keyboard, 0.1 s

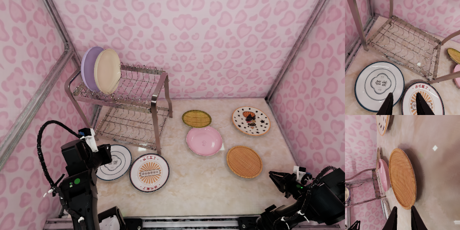R 448 825 315, -49 45 75, 28 89 -35, 17. L -283 644 361, 2 58 82, 95 -27 17, 34. Camera 895, -1 77 64, 100 1 0

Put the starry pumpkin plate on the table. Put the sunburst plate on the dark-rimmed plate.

R> d5 w19 k3 e1 l2 L> d3 f19 s11 k5 e1 l7 x4
